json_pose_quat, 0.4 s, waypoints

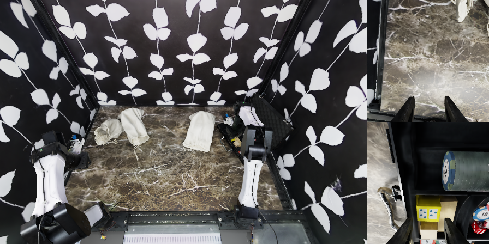R 435 -358 50, -5 -2 -100, 39 -92 0, 39. L 212 407 173, 32 4 -95, 14 -99 0, 40. Camera -120 -39 877, 63 -1 -77, -1 -100 1
{"right": {"position": [0.435, -0.358, 0.050], "rotation": [0.004, 0.980, 0.196, -0.026], "gripper": 0.039}, "left": {"position": [0.212, 0.407, 0.173], "rotation": [0.010, -0.984, -0.071, -0.165], "gripper": 0.040}}

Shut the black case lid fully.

{"right": {"position": [0.426, -0.411, 0.159], "rotation": [0.141, 0.965, 0.210, 0.063], "gripper": 0.067}, "left": {"position": [0.212, 0.406, 0.173], "rotation": [0.010, -0.984, -0.071, -0.164], "gripper": 0.041}}
